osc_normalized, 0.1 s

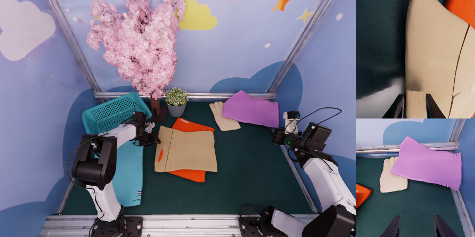R 359 -398 213, 87 4 -50, 1 -100 -5, 46. L 385 176 40, 21 -46 -86, -2 -88 47, 32. Camera -53 66 793, 63 -1 -77, 0 -100 1

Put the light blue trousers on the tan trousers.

[0.000, 0.000, 0.000, 0.000, 0.000, 0.000, 0.01, 0.000, 0.003, 0.011, 0.002, -0.002, 0.007, 0.30]
